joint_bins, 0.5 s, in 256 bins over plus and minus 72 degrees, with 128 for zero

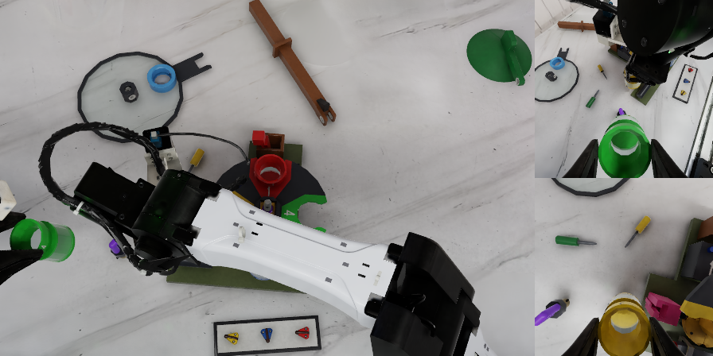R joints 64 130 118 -62 22 50, 269 123 104, 43 5 -90, 20 -98 4, 44. L joints 35 66 61 -87 51 93, 198 282 222, 42 -66 -62, -85 -53 0, 44. Camera -10 16 853, 41 -1 -91, -1 -100 1

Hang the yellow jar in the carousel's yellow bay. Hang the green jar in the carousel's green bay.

127 121 115 134 128 127 0 128 128 128 128 128 128 0
